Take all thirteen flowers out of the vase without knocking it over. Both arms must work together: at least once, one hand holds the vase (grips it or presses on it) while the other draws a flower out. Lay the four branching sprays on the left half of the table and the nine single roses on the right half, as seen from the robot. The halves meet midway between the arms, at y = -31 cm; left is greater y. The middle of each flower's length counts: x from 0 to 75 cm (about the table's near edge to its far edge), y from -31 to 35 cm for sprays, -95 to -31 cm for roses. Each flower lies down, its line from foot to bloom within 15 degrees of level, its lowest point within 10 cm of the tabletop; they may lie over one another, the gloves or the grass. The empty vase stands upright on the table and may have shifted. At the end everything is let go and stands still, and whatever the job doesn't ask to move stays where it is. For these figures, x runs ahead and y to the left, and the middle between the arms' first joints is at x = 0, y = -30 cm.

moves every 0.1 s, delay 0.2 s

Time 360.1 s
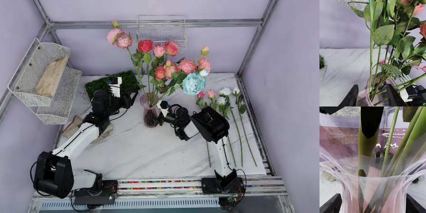C555 R485713396409496542542502591078 L468676397562518576574455451040

R499497501502500501493
R499497501502500501493
R499497501502500501493
R499497500
R500497500
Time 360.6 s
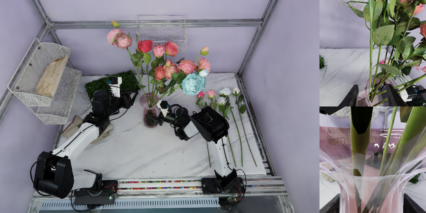C555 R484713396409496542542502591078 L468676397562518576574455451040

R500497500
R500497500
R500497500
R500497500
R500497500
R500497500
R500497500
R500497500
R500497500
R500497500
R500497500 L498492506
R500497500 L496483513
R500498500 L501476525500501499500
R500498500 L505474533
R500498500 L506483526
R500498500 L512496523
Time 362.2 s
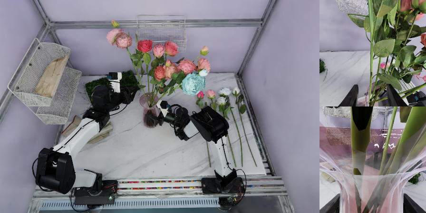C555 R484713396409496542542502591078 L469670406561517577574455451040

R500498500 L517502523
R500498500 L520502525
R500498500 L520500523
R500498500 L515495517
R500498500 L510490514503499497500
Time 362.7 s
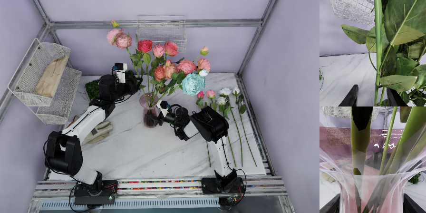C555 R484713396409496542542502591078 L475673415563521575574454451040

R500498500 L505488509503499497500
R500498500 L503488505503499497500
R500498500 L502488503503500498480
R500498500 L502488502503500498480
R500498500 L502489502503500498490
